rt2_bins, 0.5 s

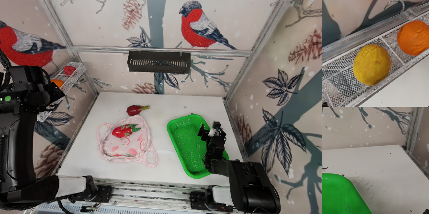R 359 -339 140, 96 -20 -17, -20 -98 3, 90. L 291 468 422, 50 68 -54, 81 -59 1, 90. Camera -55 -59 814, 64 4 -77, 6 -100 0

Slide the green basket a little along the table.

0 128 128 128 128 128 128 0 152 33 93 91 116 70 97
